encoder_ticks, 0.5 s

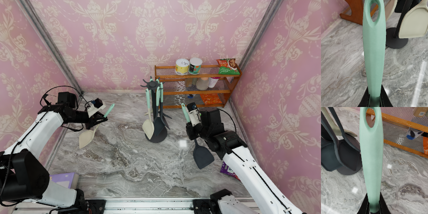R joints 19 63 57 -36 -3 -6, 312 -191 220, 68 28 -67, 41 -91 4, 12. L joints 8 91 76 -52 45 61, 369 234 189, 37 -66 -65, -88 -47 -3, 13. Camera -47 -55 795, 63 0 -78, 0 -100 0
2261,2768,2699,1641,2018,1979,12,2144,3088,2911,1461,2563,2746,13

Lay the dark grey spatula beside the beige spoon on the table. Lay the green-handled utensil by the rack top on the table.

2105,2962,2824,1506,1859,1725,0,2159,3135,2892,1435,2378,2753,0
